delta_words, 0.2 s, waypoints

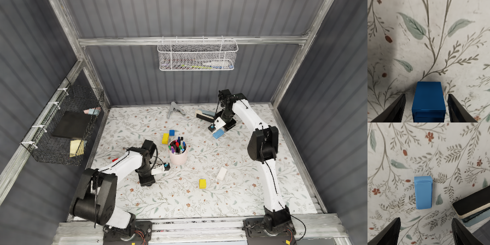R 208 805 628, -10 99 13, -60 -16 78, 68. L -187 862 343, -1 100 0, 31 0 -95, 55. Camera 889, -1 77 63, 100 1 0

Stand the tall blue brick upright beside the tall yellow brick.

R tipaway 0 close 1 L close 37
